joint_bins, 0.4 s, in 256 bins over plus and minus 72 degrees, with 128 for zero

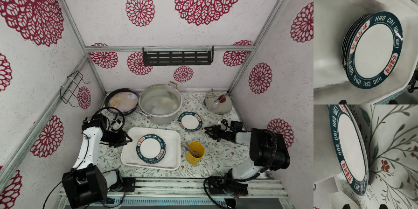R joints -16 97 32 6 -55 44, 328 -257 46, 53 70 -48, -36 -33 -88, 26. L joints 16 69 55 -78 39 6, 189 249 161, 14 -62 -78, 12 -77 63, 39. Camera -122 61 857, 64 3 -76, 2 -100 -2

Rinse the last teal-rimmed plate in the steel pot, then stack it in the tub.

128 128 128 127 128 128 70 128 128 128 128 128 128 107
